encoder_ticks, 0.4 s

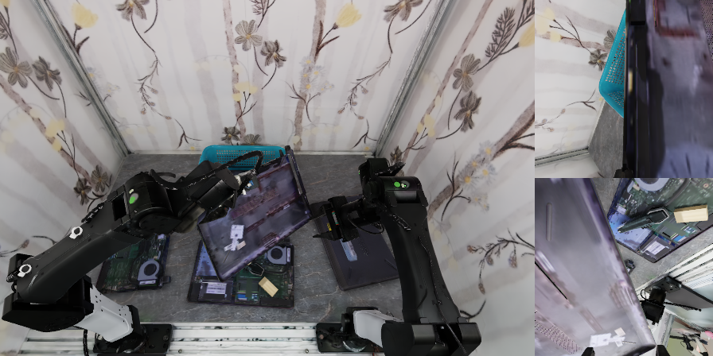R joints 0 71 82 -91 -43 69, 198 -186 298, 12 68 -72, -87 -27 -41, 38. L joints -63 89 114 -79 -40 22, 246 55 397, 79 -11 -61, -60 -34 -72, 2. Camera -131 -60 885, 64 -1 -77, 0 -100 1
2049,2851,2979,1017,1558,2830,38,1327,3057,3350,1144,1595,2301,2

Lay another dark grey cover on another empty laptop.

2068,2803,3021,1024,1458,3055,42,1230,3050,3341,1126,1491,2484,0
